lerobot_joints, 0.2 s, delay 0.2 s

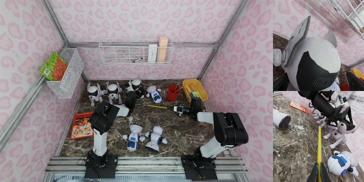R joints -1 95 35 21 -72 -67, 317 -152 126, 26 95 -19, 86 -14 49, 6. L joints -30 113 54 50 -16 -41, 487 83 150, 96 -22 -15, -8 -78 62, 97. Camera -116 70 884, 62 2 -79, 1 -100 -1
{"right_j1.pos": -0.8, "right_j2.pos": 95.1, "right_j3.pos": 34.8, "right_j4.pos": 21.5, "right_j5.pos": -72.0, "right_j6.pos": -67.0, "right_grip.pos": 6, "left_j1.pos": -29.8, "left_j2.pos": 113.5, "left_j3.pos": 54.5, "left_j4.pos": 49.7, "left_j5.pos": -16.4, "left_j6.pos": -41.3, "left_grip.pos": 100}

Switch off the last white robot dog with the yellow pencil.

{"right_j1.pos": -0.8, "right_j2.pos": 95.1, "right_j3.pos": 34.8, "right_j4.pos": 21.5, "right_j5.pos": -72.0, "right_j6.pos": -67.0, "right_grip.pos": 0, "left_j1.pos": -28.6, "left_j2.pos": 116.8, "left_j3.pos": 58.6, "left_j4.pos": 48.5, "left_j5.pos": -15.7, "left_j6.pos": -41.1, "left_grip.pos": 100}
